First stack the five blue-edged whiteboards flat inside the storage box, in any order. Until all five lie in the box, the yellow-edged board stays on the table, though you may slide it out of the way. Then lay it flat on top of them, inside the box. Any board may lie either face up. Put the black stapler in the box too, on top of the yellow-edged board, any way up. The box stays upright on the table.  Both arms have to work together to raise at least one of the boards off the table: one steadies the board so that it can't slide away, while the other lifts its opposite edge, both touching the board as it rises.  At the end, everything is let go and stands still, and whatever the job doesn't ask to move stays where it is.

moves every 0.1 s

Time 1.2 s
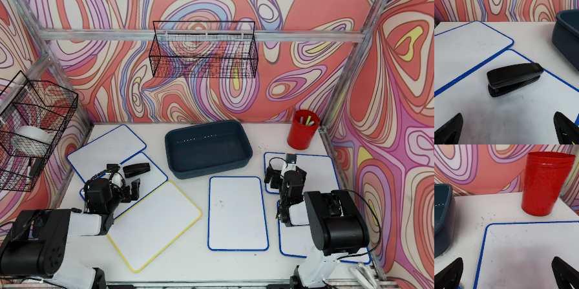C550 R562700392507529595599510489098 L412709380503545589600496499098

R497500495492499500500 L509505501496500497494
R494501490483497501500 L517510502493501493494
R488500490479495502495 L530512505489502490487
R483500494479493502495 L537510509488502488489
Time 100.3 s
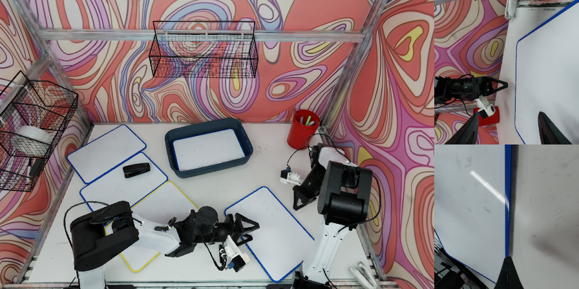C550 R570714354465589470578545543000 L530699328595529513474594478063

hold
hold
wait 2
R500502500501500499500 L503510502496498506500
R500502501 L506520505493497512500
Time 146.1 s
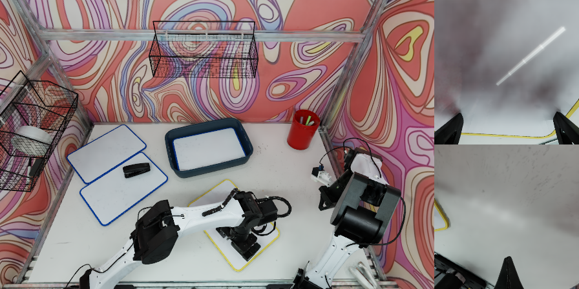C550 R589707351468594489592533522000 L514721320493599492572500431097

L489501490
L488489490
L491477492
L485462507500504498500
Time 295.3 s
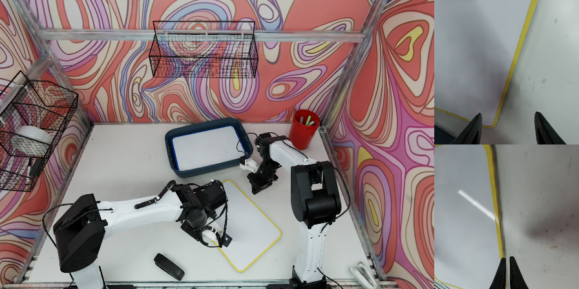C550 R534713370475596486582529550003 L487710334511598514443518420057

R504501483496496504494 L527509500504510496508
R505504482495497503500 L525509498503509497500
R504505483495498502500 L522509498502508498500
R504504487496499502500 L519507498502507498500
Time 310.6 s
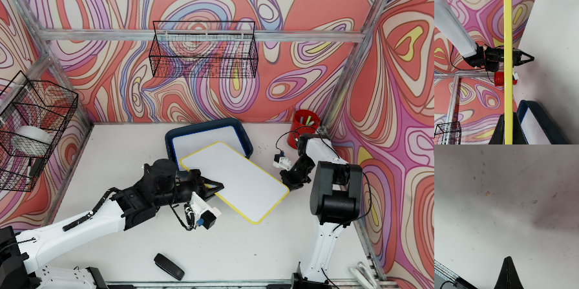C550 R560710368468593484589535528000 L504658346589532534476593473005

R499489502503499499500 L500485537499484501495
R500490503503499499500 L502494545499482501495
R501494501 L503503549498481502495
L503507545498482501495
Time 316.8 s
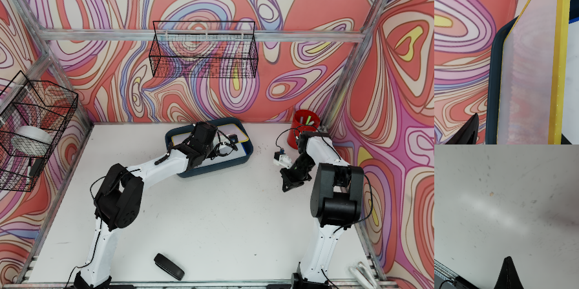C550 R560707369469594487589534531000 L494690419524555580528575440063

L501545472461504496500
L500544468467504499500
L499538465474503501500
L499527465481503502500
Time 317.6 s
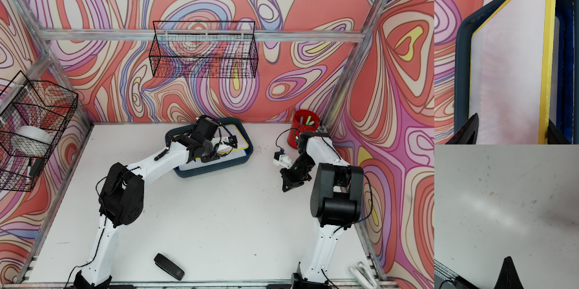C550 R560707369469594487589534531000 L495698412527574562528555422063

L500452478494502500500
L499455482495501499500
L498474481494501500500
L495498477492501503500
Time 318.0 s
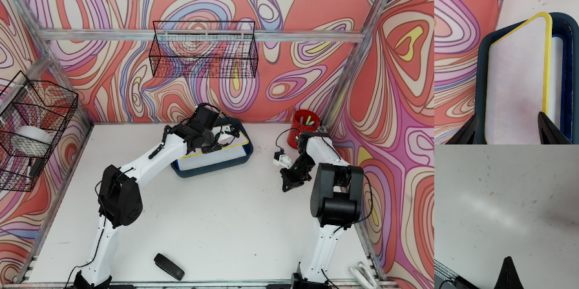C550 R560707369469594487589534531000 L496683413529571564530557424063

L495509478491502504500
L495509479491502503500
L496509480492502503500
L497507481493502503500
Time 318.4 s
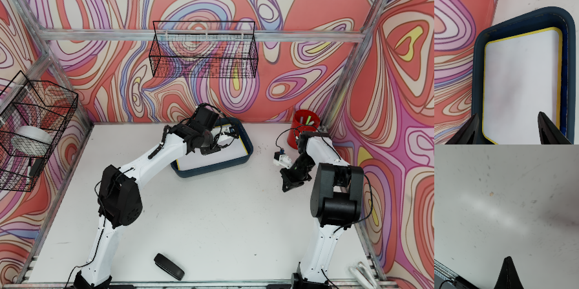C550 R560707369469594487589534531000 L495685411528574562529555422063

L498505484494502502500
L499504489496501501500
L499504495
L499504498
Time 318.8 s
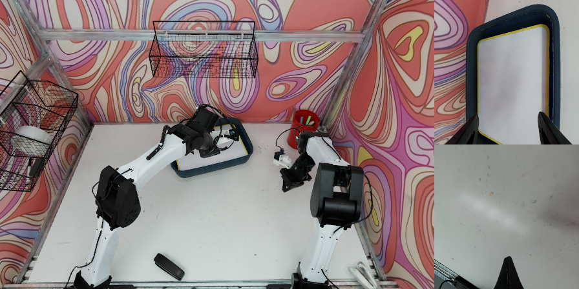C550 R560707369469594487589534531000 L495685407527576559527552419063

L500503500
L500502501
L500501502
hold
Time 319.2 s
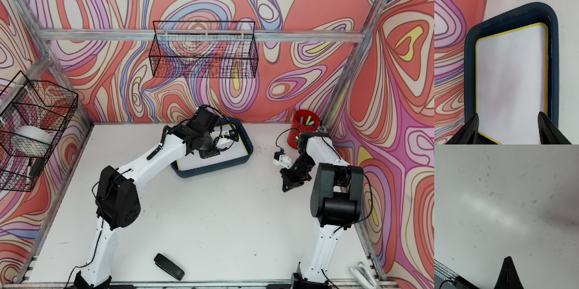C550 R560707369469594487589534531000 L495686407527577558527552419063

hold
L501500502
L501500502
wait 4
L496504492497505502500
L492508482494510504500
L485513470490515505500
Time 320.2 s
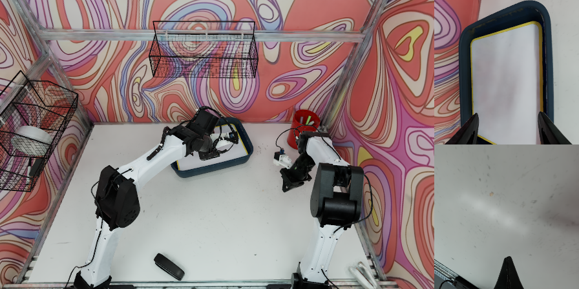C550 R560707369469594487589534531000 L495688404529579554523549416063

L480510461489518506500
L478505463490517505500
L476504463490517504500
L476507461490517504500
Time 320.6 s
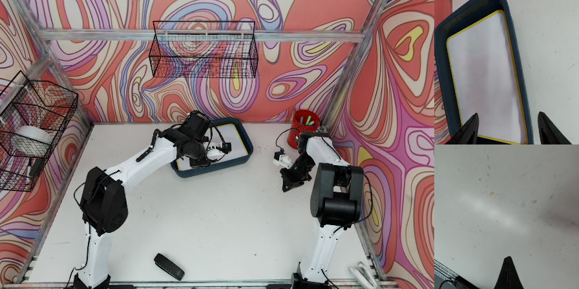C550 R560707369469594487589534531000 L489691394533585542509541409063

L476512457488517504500
L476512455488517503500
L477510455488517502500
L476510453488517501500
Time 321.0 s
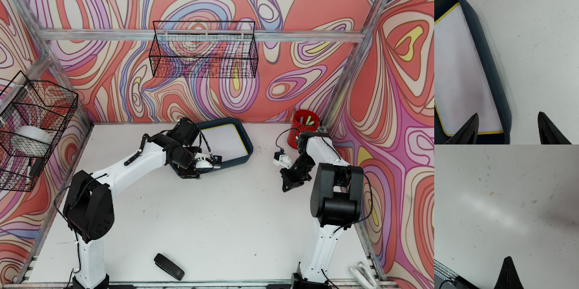C550 R560707369469594487589534531000 L482694381535589528495532405063

L483506465491513501500
L483507463490513500500
L483508460490514499500
L478511452488514499500
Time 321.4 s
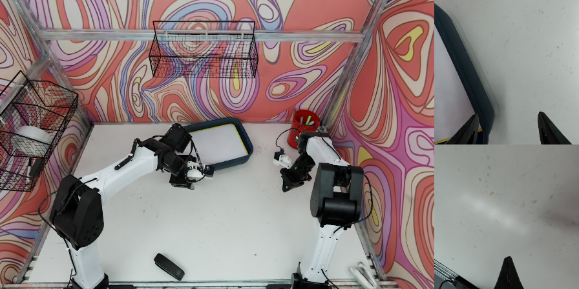C550 R560707369469594487589534531000 L477696371538591517485524404063

L483506462490511499500
L485504462490512498500
L485506459490512497500
L480510450487513498500
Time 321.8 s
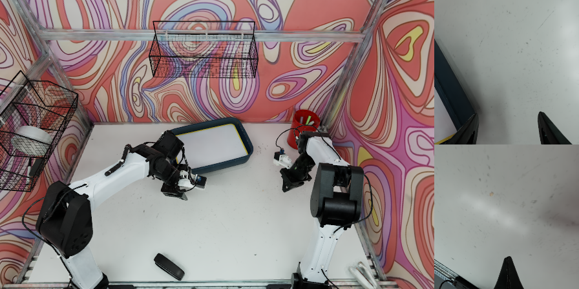C550 R560707369469594487589534531000 L472698361541591507476518405063

L484506460489511498500
L486504460490511497500
L485505456489511496500
L481508447487512495500
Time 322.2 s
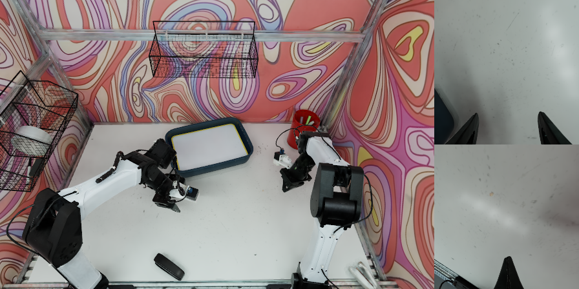C550 R560707369469594487589534531000 L468700351543590497469512406063

L486504459489510496500
L487503458489510495500
L487504455489510494500
L483506446487511493500
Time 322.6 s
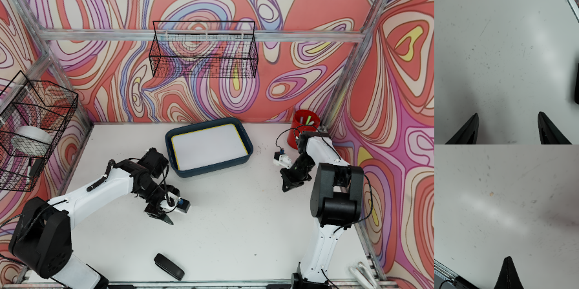C550 R560707369469594487589534531000 L464702340547588488462508408063

L488502458489509494500
L490501457489508493505
L489502453488508492505
L487504448487509492500
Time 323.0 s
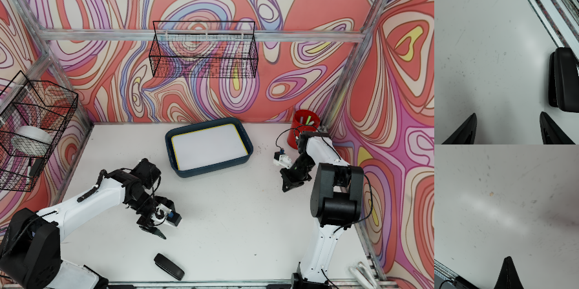C550 R560707369469594487589534531000 L460703329551584480456505410067

L490501457489508492500
L492500462489506493500
L492501465489505494500
L491501466489504495500
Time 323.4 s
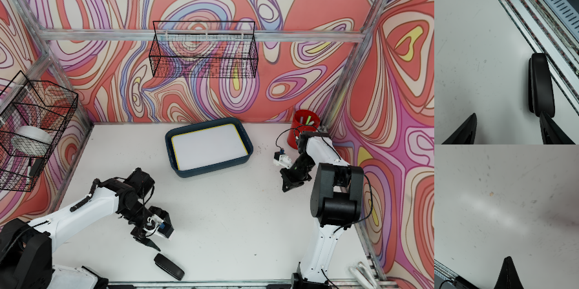C550 R560707369469594487589534531000 L458704321554580474452504412067

L492500469490503496500
L493500472491503496500
L494499475491502497500
L494499476491502497500
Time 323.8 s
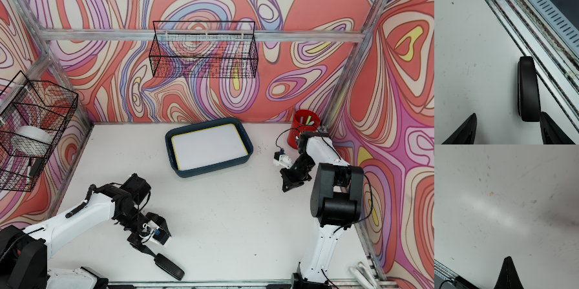C550 R560707369469594487589534531000 L457705316556578471451503413067

L495499477491502498500
L494500477491502498500
L494500477491502498500
L495499480491502498500
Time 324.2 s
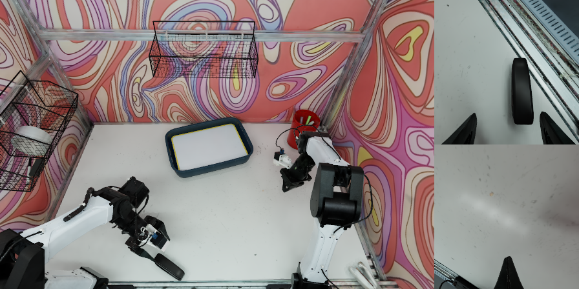C550 R560707369469594487589534531000 L456705314557577470450503413067

L496498483491501499500
L497497485492501499500
L497498485492501499500
L497498485492501499500
L497498485492501499500
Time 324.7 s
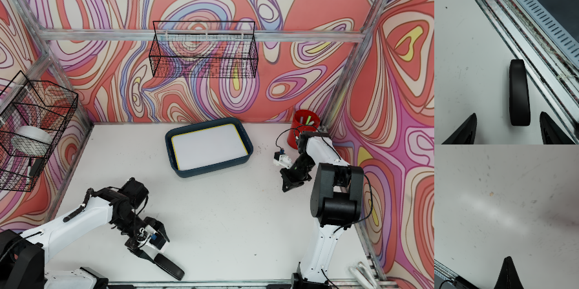C550 R560707369469594487589534531000 L456705312557576468450502414067

L497498487493501500500
L498498490494501500500
L498499494496500500500
L499500497
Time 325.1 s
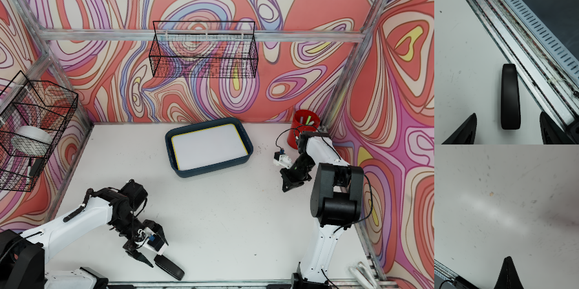C550 R560707369469594487589534531000 L455704310557574464449498414067

hold
hold
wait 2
L505513497
L510523494
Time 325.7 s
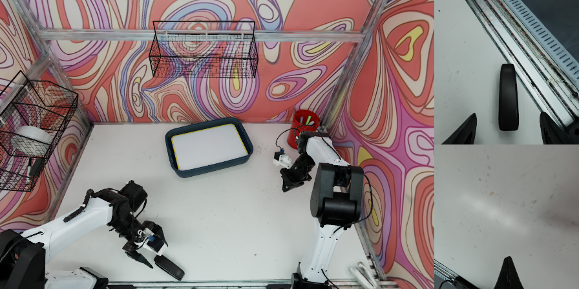C550 R560707369469594487589534531000 L455706308557573463449496414067

L510521496
L514519501
L515516505504498498500
L515518503503499499500
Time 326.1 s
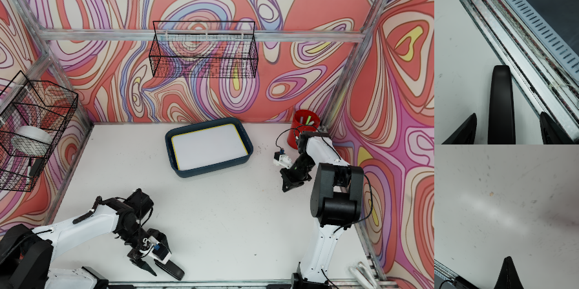C550 R560707369469594487589534531000 L457713305556573461448495415067

L512512504503498499500
L512509506503498498493
L511508506503498498493
L510509504503498499500
